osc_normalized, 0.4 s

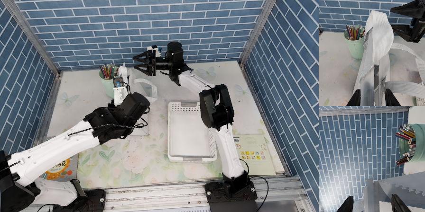R 526 55 258, 13 99 -1, -2 -1 -100, 49. L 308 95 279, 87 10 -48, 12 -99 0, 33. Camera -113 -20 860, 55 -2 -83, -6 -100 -1

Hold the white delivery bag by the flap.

[0.000, 0.000, 0.000, 0.000, 0.000, 0.000, -0.09, -0.001, 0.001, -0.018, 0.002, 0.004, 0.002, 1.00]
